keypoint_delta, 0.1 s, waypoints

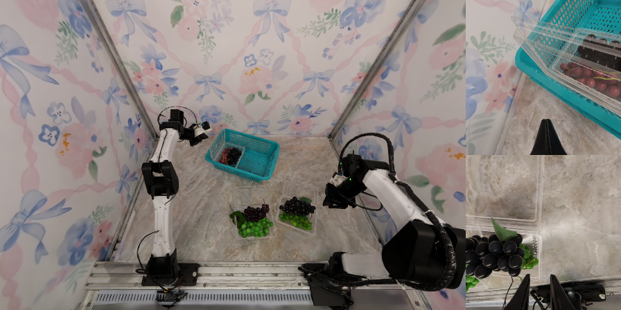R 396 668 278, -15 99 -4, 92 12 -38, 20. L -147 652 654, 67 61 43, 26 35 -90, 0. Camera 797, 0 78 63, 100 0 0

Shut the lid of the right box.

R498500485489497490497499487 L500500499501502498499498506
